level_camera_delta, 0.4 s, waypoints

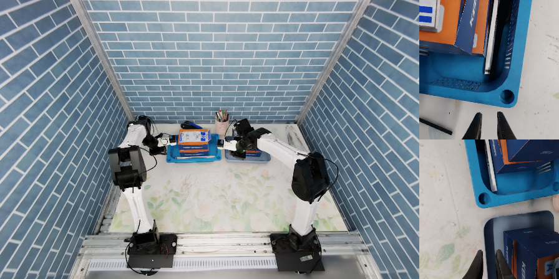R 122 740 535, -35 89 30, 11 -28 96, 15. L -246 773 561, 38 91 15, 18 8 -98, 16. Camera 876, 0 76 65, 100 -1 0

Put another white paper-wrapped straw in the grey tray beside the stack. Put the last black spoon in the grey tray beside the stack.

R580467496501536511503 L477505520504467493505
